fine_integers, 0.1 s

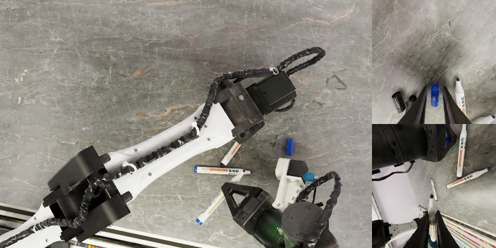R 210 -84 136, 39 66 -64, -33 -55 -77, 13. L 366 -83 14, 15 -11 -98, -61 -79 0, 27. Camera 233 9 748, 13 2 -99, 20 -98 1
20964,-8376,13575,-22019,6084,-2735,1264,36595,-8267,1384,29086,-9904,2729,2737

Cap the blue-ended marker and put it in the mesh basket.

20986,-8381,13596,-22019,6084,-2735,0,36180,-7819,-543,29210,-10093,2241,1964
